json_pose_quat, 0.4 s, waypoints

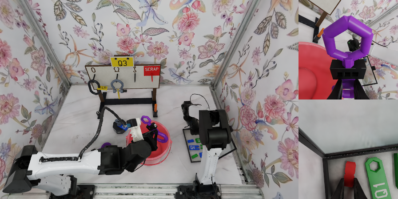R 330 -372 19, -4 -53 -84, -100 5 2, 16. L 190 -78 274, 81 -49 -32, -14 -69 71, 20. Camera -130 -55 880, 64 0 -77, 0 -100 1
{"right": {"position": [0.330, -0.372, 0.019], "rotation": [0.209, 0.666, -0.692, 0.185], "gripper": 0.016}, "left": {"position": [0.190, -0.078, 0.274], "rotation": [0.373, 0.803, 0.122, 0.449], "gripper": 0.020}}

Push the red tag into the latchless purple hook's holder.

{"right": {"position": [0.332, -0.370, 0.059], "rotation": [0.199, 0.666, -0.695, 0.185], "gripper": 0.000}, "left": {"position": [0.190, -0.078, 0.273], "rotation": [0.373, 0.803, 0.120, 0.449], "gripper": 0.000}}
